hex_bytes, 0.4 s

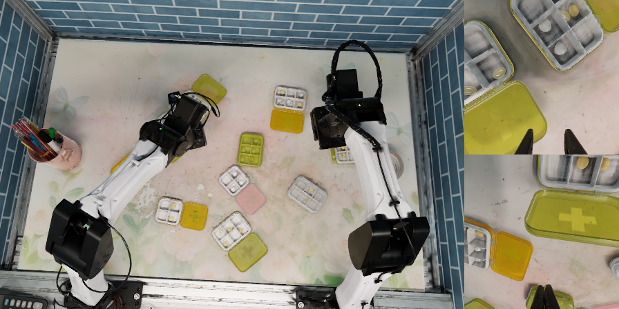R 227 838 257, -8 99 13, 16 15 -98, 1. L -113 883 261, 8 94 33, 97 -15 19, 26. Camera 948, 0 97 23, 100 0 0

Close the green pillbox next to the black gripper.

76484D94E69BAEF89BFCC800800800800800800B64
